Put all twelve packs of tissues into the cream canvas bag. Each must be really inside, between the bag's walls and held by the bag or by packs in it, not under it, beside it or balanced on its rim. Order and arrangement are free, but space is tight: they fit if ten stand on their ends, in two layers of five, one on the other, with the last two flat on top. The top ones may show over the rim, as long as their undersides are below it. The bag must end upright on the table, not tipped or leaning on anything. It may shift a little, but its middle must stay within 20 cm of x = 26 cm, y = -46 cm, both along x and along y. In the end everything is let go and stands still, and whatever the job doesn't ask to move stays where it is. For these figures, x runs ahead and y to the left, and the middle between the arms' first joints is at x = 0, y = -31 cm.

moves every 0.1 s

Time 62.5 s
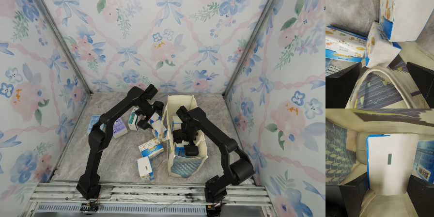C551 R536683332498599488496512599051 L494677366541591490555484582086

R500504498 L501501500499501501500
R500505498 L501502501
R500505498498500500490 L501502501499500501500
R500504499 L500502500499500502500
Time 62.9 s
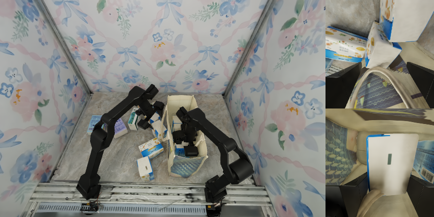C551 R536685332498599486496514599051 L495678366539591489556486581086

R500504498 L501501501
R500503499
hold
hold
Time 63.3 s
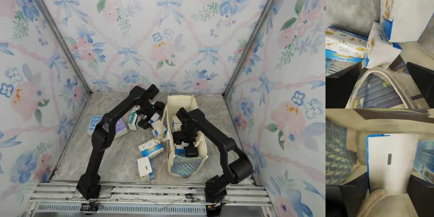C551 R536686331498599485496515599051 L495678366539592488557487581086

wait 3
L499500502502499497500
L500499503505498495500
L500499504506497495500
L502498503504498497500
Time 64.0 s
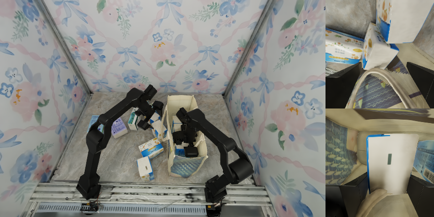C551 R536686331498599485496515599051 L495678367544590495553479582086

L503500501502500498500
L505500499502501499500
L505501499502501499500
L505500500503500499500
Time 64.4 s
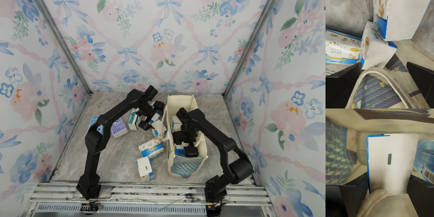C551 R536686331498599485496515599051 L497678367545589497554476581086

L504501500503500499500
L503501500
hold
hold
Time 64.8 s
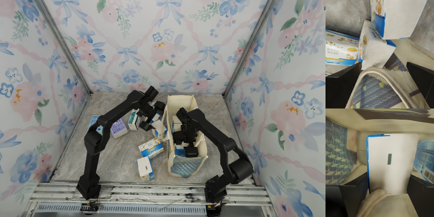C551 R536686331498599485496515599051 L498678367546589499554473580086

hold
hold
L500506500
L500512500
L500515501
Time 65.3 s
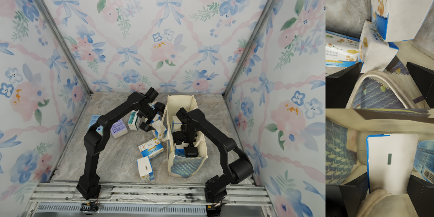C551 R536686331498599485496515599051 L497681367546589499554474580086

L500515500
L499516500
L499516501
L500515501
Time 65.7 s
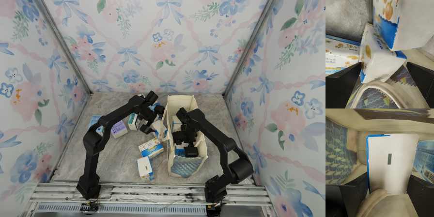C551 R536686331498599485496515599051 L497687367546589499554474580086

L500513501
L500513500
L500513500
R500500500499500500520 L500508500500499500460
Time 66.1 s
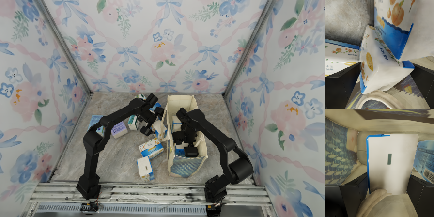C551 R536686331498599485496515599051 L497691367546589499553473580086

R500500501499500500520 L500503500500499500460
R501501500500500500518 L500501500500500500460
L499502500500500500460
L500502499500500500460
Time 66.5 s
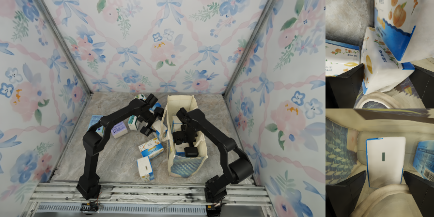C551 R536686331497599485496515599070 L497691367546589500552473581067

L500502499500500500460
hold
hold
R499493502501500501500 L497492500
R498487505502501502500 L494483500
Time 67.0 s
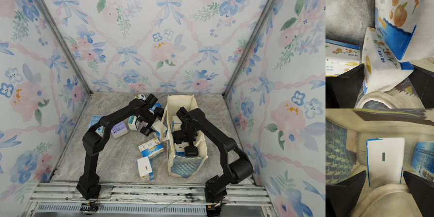C551 R535685332497599486496514599070 L496690367546589499553474581064

R497479507503501503515 L491474498501502499460
R496474508505501503515 L489467497503503498460
R496470509507501504507 L487463488508507496460
R496469509507501505500 L487462481512511495460
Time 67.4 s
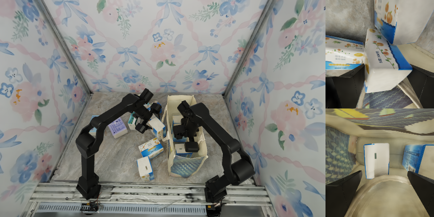C551 R534674336492599493496507600086 L492678364549587502557467575061

R496471508507500505500 L488471478513512495490
R496472507508500506500 L490479479513512496490
R497479505506499504500 L492487482511510497490
R498486503504499503500 L494491486510508498490
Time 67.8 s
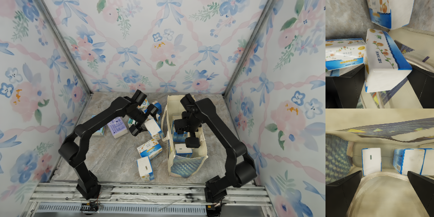C551 R532665338486599502496497600086 L488671357554584507566453559061

R497489502504499502500 L495494487510508497490
R497488502504499503500 L495495487511508497490
R498490501503499502500 L497495490508506498490
R498490501504499502500 L497495490509506497490
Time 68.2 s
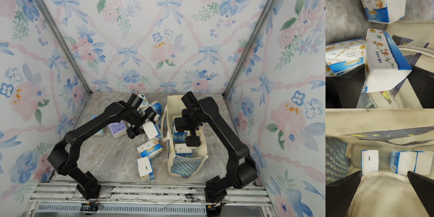C551 R531661339482598507495492600086 L486669352557581512569444547061

R497488501504499503500 L496495488511508497490
R498491501503499502500 L497497491509507498490
R498491500504499502500 L497495491510507497490
R496488500505498502500 L496496489512508496490
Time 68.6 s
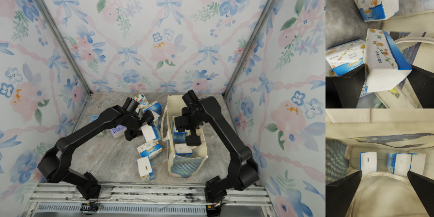C551 R530657339479597511494487599086 L484668348562577516571437532061

R497491500503498502500 L497497492509505498490
R498493500503498502500 L498496492509505498490
R499492499503498502500 L497495489512507497490
R497488498505497502500 L496496488516509496490
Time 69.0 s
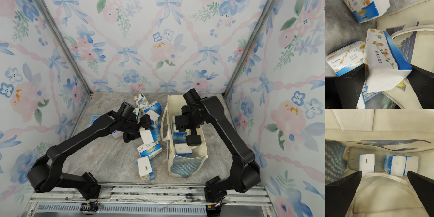C551 R529654340477596515492483598086 L483667345565573521571432518061

R495487498506496502500 L496496488517510496490
R495486497506496503500 L497496488516509496490
R496487497505496503500 L497495489516508496490
R496487496505495502500 L497495489517508496490
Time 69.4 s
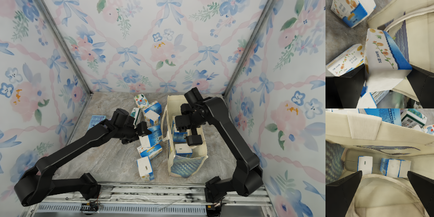C551 R527648338472594521487474596086 L482666340573563527567426490061

R495487496505495502500 L496495490517508497490
R495488495506495502500 L497495490517508497490
R496488494506494502500 L497494490518507497490
R495489494505494502500 L497495490518507496490
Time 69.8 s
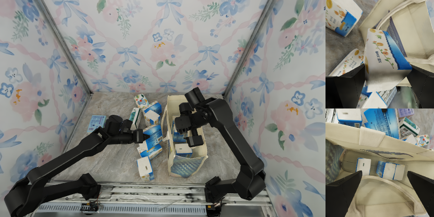C551 R525643337468591526480466592086 L480665336579552533561429466060

R495489494505494501500 L497494490518506496490
R495490492505494501500 L497494491518506497490
R496489492506493501500 L498494490518505497490
R496490492505493501500 L498494491519505497490
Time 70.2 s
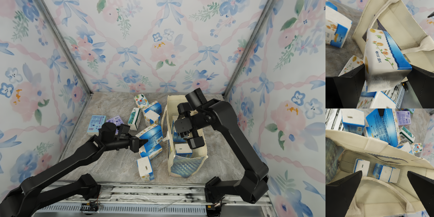C551 R523639334464588529472460587086 L480663333584540537555437445060

R495490492505493502500 L499493490519505497490
R495491492505493501500 L499492491519504497490
R496492491505493501500 L499494491517504497490
R498495495503495500500 L499495495512502498490
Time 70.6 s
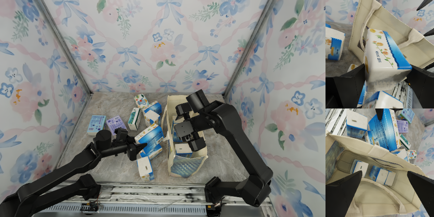C551 R521636331460586531465454581086 L479661330587528540549451428060

R498496495503496501500 L499495495511501499490
R497495494503495501500 L499494493512502498490
R497495494503495501500 L499495494512502498490
R498495495503495500500 L500494495512502498490
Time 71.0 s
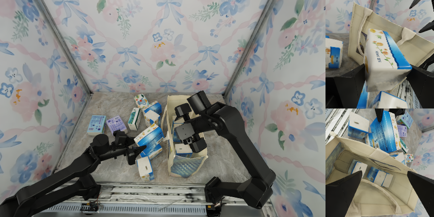C551 R520634329457584532460450577086 L479660327589521541546461420060

R498496495503495500500 L500494495511501499490
R498496495502496500500 L499494495510501499490
R498497495502497500500 L499495495509501498490
R499496496502497501500 L500496496509501498490
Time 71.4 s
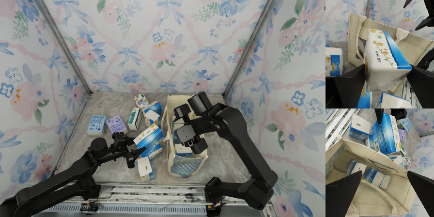C551 R520632327455583532456448573086 L479659326590514542544471415060

R499497497502496501500 L500496496508501499490
R499498496502496500500 L500495496508501499490
R498498496502497500500 L500495496508501499490
R498497496502497500500 L500496496508501499490
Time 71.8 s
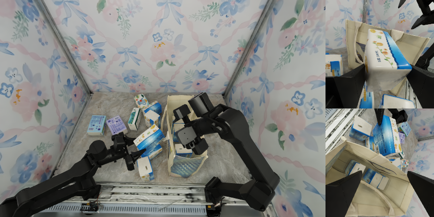C551 R519631325453582532453446570086 L479658324591509541542480412060

R499498498 L499496497505500499490
R499498497501498501500 L499497497505500499490
R499498497501497501500 L500496497507500499490
R499498496502496500500 L500496496508501499490
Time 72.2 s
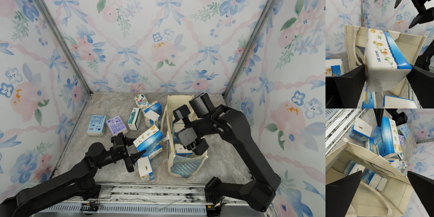C551 R519630324451581532451444567086 L479657323591505541542487410060

R499497496502496500500 L500494496508501499490
R499497496502497500500 L500495496508500499490
R500498497 L500496497505500499490
L500498499
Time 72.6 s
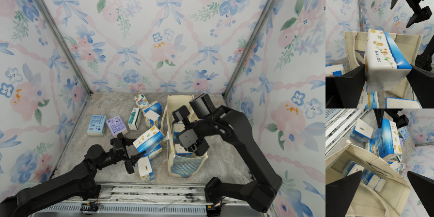C551 R518629323450580532449443564086 L479656322591501542542495409059

L499498500
L500498499
hold
L500498500
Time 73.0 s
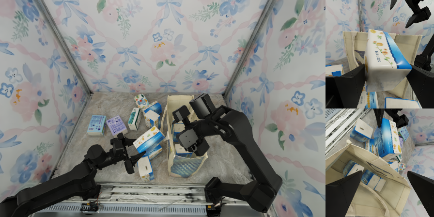C551 R518629323450580532449443564086 L480656322591501541541495409059

L499498500
hold
hold
hold
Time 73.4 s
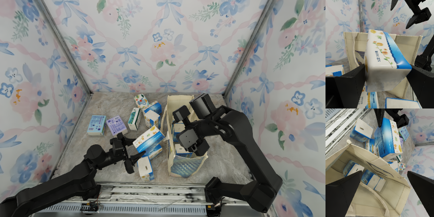C551 R518629323450580532449443564086 L479656322591501541541495409059

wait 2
R498498496502496500500 L501497497508500499490
R497495493504493501500 L501494493516501499490
R497494491505491501500 L501494491519501500490
R497494490504491501500 L502494491519500500490
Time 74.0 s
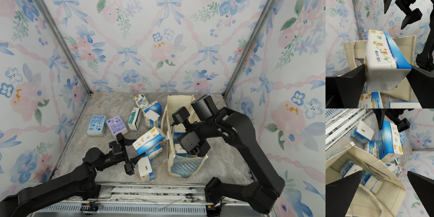C551 R517628320446578531444439556086 L480653319592492539540512409059

R497494491504491501500 L503494490519500499490
R497493490505491501500 L503494491519500499490
R498493490505491501500 L503494492519500500490
R497493491505491502500 L504493492519499501490
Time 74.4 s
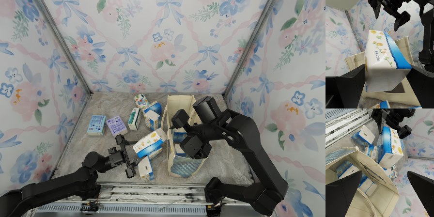C551 R516625316441576528438435545086 L481650316592481535540536415059

R498494491505491502500 L505493492519499501490
R498494490504491501500 L506494491519500501490
R498495491504492501500 L507494492519499501490
R498495492504493501500 L508494492518499501490
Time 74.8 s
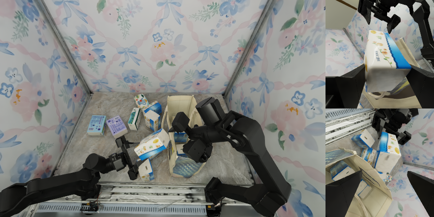C551 R515623313437573526435432534086 L484647312592473529539557428059

R499498496502496501500 L505496495511500500490
R498497496502496501500 L504496496510500500490
R499497495502496501500 L506496495512500501490
R499497495502496500500 L506496495512499501490
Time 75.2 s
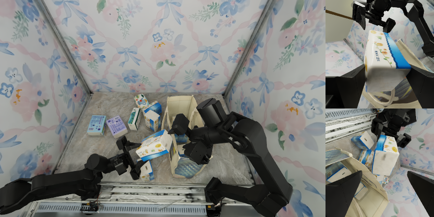C551 R515622311435572524434431529086 L486646311592470525539567436058

R499497496502496501500 L505495496511499501490
R499497496502496501500 L505497496510500501490
R499498496502496501500 L506496496510500500490
R499497497502497500500 L505498496508500500490
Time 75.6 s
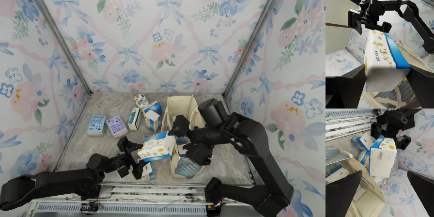C551 R515621310433571523433429523086 L488644309592467520538576448058

R499498497502497500500 L504497497507500500490
R499498497502497501500 L505498498507499501490
R500498498501497501500 L504498498507499501490
R500498497501497501500 L504498497506500501490
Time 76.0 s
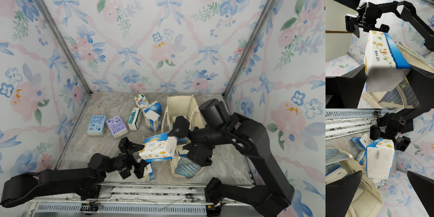C551 R514621309432570521433428519086 L490643308592466517538581456058

R499498497 L503498498506500500490
R499499498501498500500 L504498498506500500490
R499499498 L503498498506500500490
R500498498502498501500 L504499498505499501490
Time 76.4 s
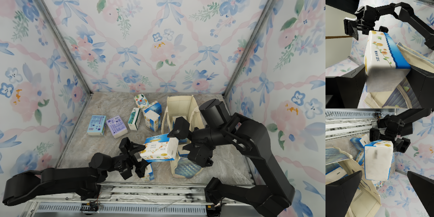C551 R514620308431569520433428516086 L491642307592465514538584462058

R499498498502497501500 L504499497506499500490
R500498498 L504497497506500500490
R499498497501498500500 L504498498506500500490
R499498497501497500500 L504498498506500500490
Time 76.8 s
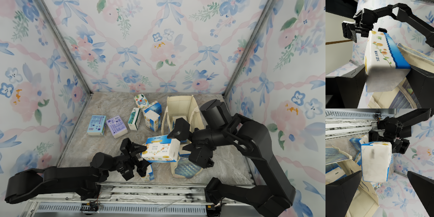C551 R514620307430569520433427513086 L492641306592464512538587468058

L502499499504500500490
hold
hold
hold
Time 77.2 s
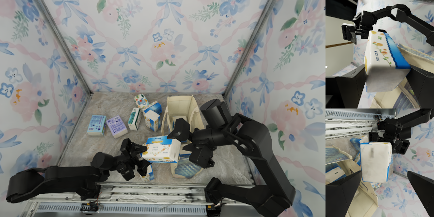C551 R514619307430569519432427512086 L493641306592463510538588472058

hold
R497505502
R495510505
R494513505499501500500
R494513505
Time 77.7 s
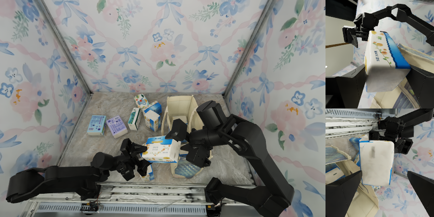C551 R512623308430569519432427513086 L493641306592463510538588472058

R494513505
R494513506
R494513506499501500500
R495511504
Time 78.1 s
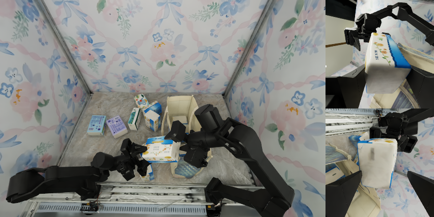C551 R512627310430568521433427513086 L493641306592464511538588471055

R496505501499500501460
R497502500499500500460
R498499499499498501460
R497498498500498501460 L501501498
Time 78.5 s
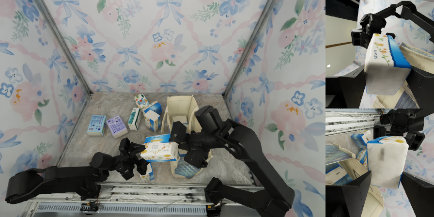C551 R513629311432569523432428515047 L492639307591461512541587473054

R496498499499498502460 L502501498
R496499499499498501460 L502502498
R497499499499499502460 L502502499
R497500499500499501460 L502502499
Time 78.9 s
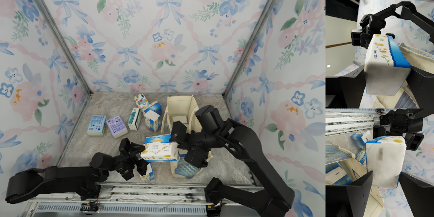C551 R513629311431569523432428514043 L492639306591461512541587473054

R496499499 L502501499
R496499499
R496499499499498501460 L501501499500500501533
R497499498499498501460 L501501499500500501533
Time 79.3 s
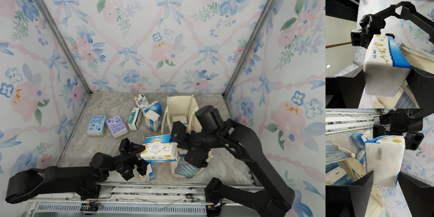C551 R512629311431569521433427514030 L492640306592462511540588472067

R496499499499499501460 L502501499500501501529
R498500500500500501480 L501502500500500501507
R502501500
hold
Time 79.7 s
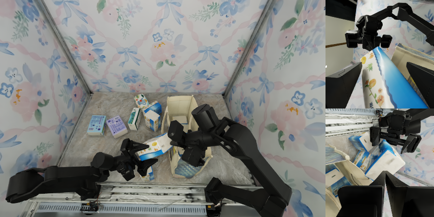C551 R510629311430569520433427514000 L493641306592463511538588472085

hold
hold
hold
L495502500
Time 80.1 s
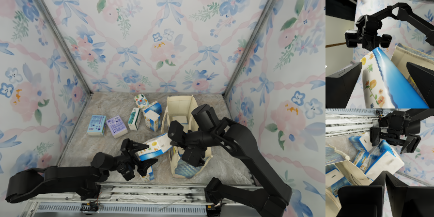C551 R510629311430569520433427514000 L493641306592463511538588472085

L489504498
L492504499
R502495503500503501500 L492504499
R503490507499506502500 L490504499
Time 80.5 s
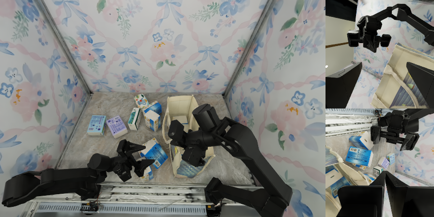C551 R511628311430568521434427516000 L489642305592463511538588472085

R504487508499508502500 L487505498
R505488508499508502500 L487506498
R504488507500508502500 L487506498
R503493505500505501500 L493504499
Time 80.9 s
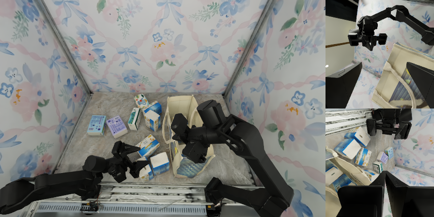C551 R512623314430566528438425523000 L484644305592463511538588472085

R503493505500505501500 L494503502498500501500
R506492507499507502500 L493503504497499501500
R507489509499508502500 L491505506496498502500
R507490510499509502500 L491505504496499502500
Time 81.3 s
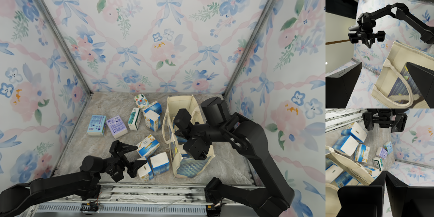C551 R514620317432565533442424529000 L481645306593465513538588470085

R504493506500506501500 L494504503497499501500
R506495506499507501500 L496504506495498501500
R508494508499508501500 L496504511493497502500
R510493510499510501500 L495505513492497502500
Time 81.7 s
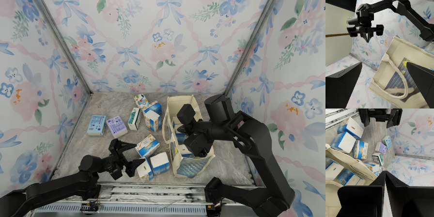C551 R517617320435564541447423536000 L479647310593469520537586463085

R508494508499508501500 L497505510494498502500
R508496508499508501500 L498504510494497502500
R509496509498509500500 L499504512492497502500
R511496511498510500500 L498505514491497502500
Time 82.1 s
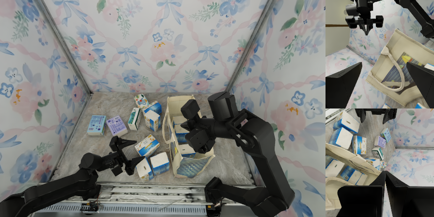C551 R521615324440564547453423544000 L478649314593474526536582456085

R509497508499508501500 L498503511493497501500
R508499508499508501500 L500503511494497502500
R510500509498509500500 L501504513493497502500
R512500511498510500500 L500504515492497501500
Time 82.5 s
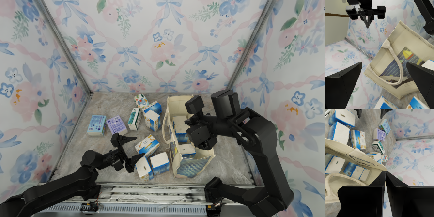C551 R525614327446565553459424551000 L478651319592479533536579450085

R511500510498510500500 L500505514491497501500
R510503510497510500500 L500504514492497502500
R511505510497510500500 L501504514492497502500
R511506510497510499500 L501505515492496501500
